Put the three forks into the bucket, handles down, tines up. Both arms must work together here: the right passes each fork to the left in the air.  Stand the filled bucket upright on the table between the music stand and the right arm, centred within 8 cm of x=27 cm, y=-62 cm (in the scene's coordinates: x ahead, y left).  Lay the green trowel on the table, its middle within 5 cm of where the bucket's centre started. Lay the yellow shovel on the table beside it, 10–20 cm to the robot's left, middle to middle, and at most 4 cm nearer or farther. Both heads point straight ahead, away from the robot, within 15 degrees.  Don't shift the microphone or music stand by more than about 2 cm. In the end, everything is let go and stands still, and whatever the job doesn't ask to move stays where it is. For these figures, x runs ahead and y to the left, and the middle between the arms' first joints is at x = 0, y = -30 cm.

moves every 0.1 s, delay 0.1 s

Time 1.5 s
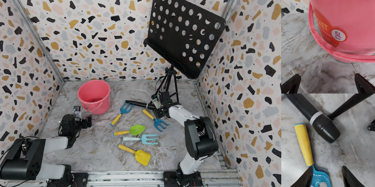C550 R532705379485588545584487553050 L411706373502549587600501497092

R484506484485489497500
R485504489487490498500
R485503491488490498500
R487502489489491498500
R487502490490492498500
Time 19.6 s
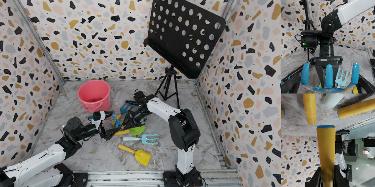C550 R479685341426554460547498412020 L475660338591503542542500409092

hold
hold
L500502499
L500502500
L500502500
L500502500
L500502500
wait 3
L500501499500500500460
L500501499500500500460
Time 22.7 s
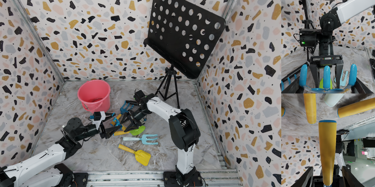C550 R480683342426555460548500412049 L475661338591503541541500409073

R523494518505497494500 L490482512500500501490
R522502519508495490500 L485473518
R521507518510494486500 L485464518500501501490
R517512519514492484500 L485465517
R514515521516492482500 L485470516497503502490
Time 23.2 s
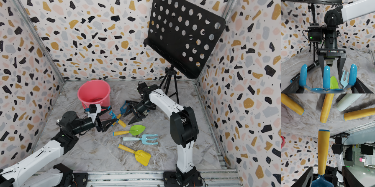C550 R485678351432565465552509415049 L469651346589503545545499411073

R510520523517491481500 L484473518496503503490
R507524524518491480500 L484474518496503503490
R501528524519491480500 L483474519497504503490
R497530523519491480500 L483475519497504503490
R493532526520491480500 L482477519497504503490
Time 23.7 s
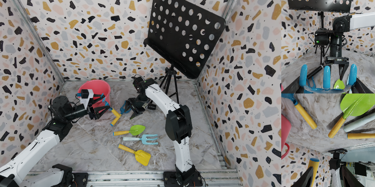C550 R484681359449583476564518425049 L460640357588506547547497412073

R490533529521492481500 L482477519497504503490
R487535531521492482500 L481478520497504502490
R484535532521493483500 L480479521496504502490
R482534532520494484500 L479482521496504502490
R482533531520495485500 L479483521496504502490
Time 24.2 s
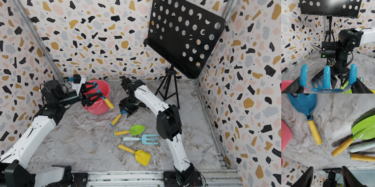C550 R477691367468594491575520437049 L451631369587509548548495413073

R484530528518496487500 L478486522496504503490
R487527526516496489500 L478488523496503503490
R489522523513497491500 L477491523496503502490
R491519521512498492500 L477494523496503502490
R493516517510499493500 L477497524496503502490
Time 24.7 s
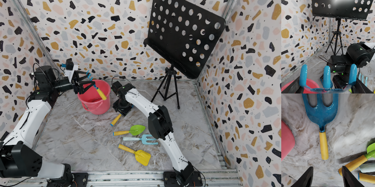C550 R470698373478597503581520446049 L441626381586514549550493414073

R495515514508499494500 L476498524496503502490
R496514513507500495500 L476502523496503501490
R497513512506500495500 L476504523496504501490
R498512511505500496500 L480510521495504502490
R499510509504500496500 L483513520495504502490
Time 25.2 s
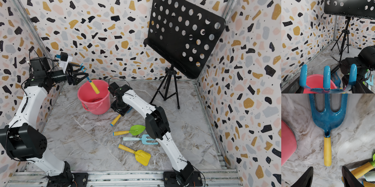C550 R468700375481598508583520448049 L430627395585518550552492415073

R500510507503500496500 L490520514495504503490
R501510506503500497500 L495525511494504503490
R502510505503501496500 L502531507494504505490
R502510504502501497500 L506534506494504506490
R501509503 L510537504495503508490
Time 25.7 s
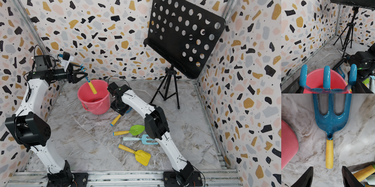C550 R468701376483598511583520449049 L427637402584526547551488415073

R501508501 L512535504496503508490
R501505500 L511526502497503506490
L509526501496502505490
L507527501495502504490
L506526501495502503490
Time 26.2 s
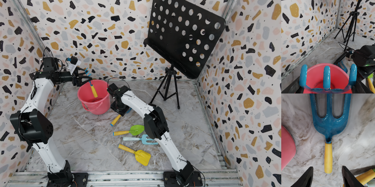C550 R468703377484598511584519448049 L430645403582534545551491414073

L507524501495502503490
L507522500495502502490
L506520499495502502490
L505516499496502501490
L504516499496502501490
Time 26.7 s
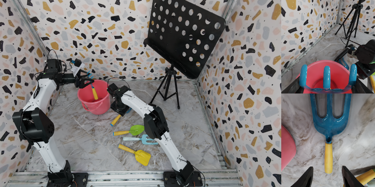C550 R468703377484598511583519448049 L431650404581539544551492414073

L505517499495502501490
L506517499495502501490
L506517498495502501490
L505514498496502500490
L504512497496502500490
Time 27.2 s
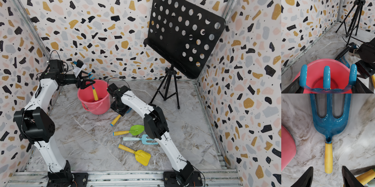C550 R468703377484598511583519448049 L432653404580541544551492415073

L503510497497502499490
L503508497497502499490
L503508497497502499490
L503506498498502499490
L503505498498502499490
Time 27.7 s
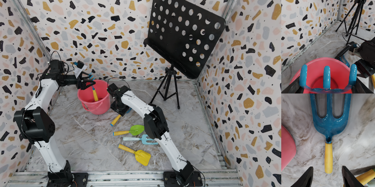C550 R468703377484598511583519448049 L432654404580542544551491415073

L503505498497502499490
L503503497498502499490
L502500498
L501496498
L501495499
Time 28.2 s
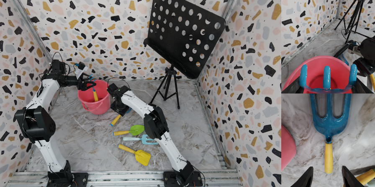C550 R468703377484598511583519448049 L432657404580543541550488414073

L501494499
L501495500
L500495500
L500496501
L500496501
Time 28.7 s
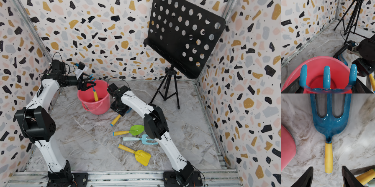C550 R468703377484598511583519448049 L433656403581542541549488414073

L500497500
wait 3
R499506501 L506511502498500502490
R498514501 L512522503497501505490
R497520502 L518534505496502508490
R495521504 L518544508494501510490
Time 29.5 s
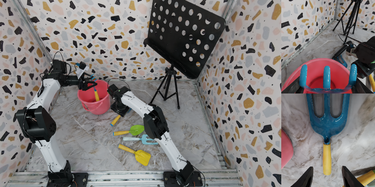C550 R469707376486599509584517448049 L437657403582543538547489412073

R494514506 L510541508495500509490
R493514506 L505539508495499509490
R494516505 L504535506496498509490
R494517505 L503534506496498509490
R496515504 L501529505497498508490
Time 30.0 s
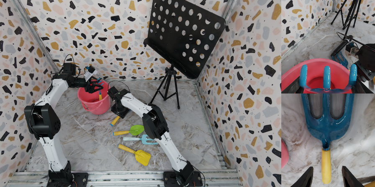C550 R468711377485598510584518448049 L442667405579551534546489412073

R496513504 L501528505497499507490
R497515503 L500526505497498506490
R497515502 L499524504497498506490
R497515502 L499523504497498506490
R498516502 L499523504497498506490
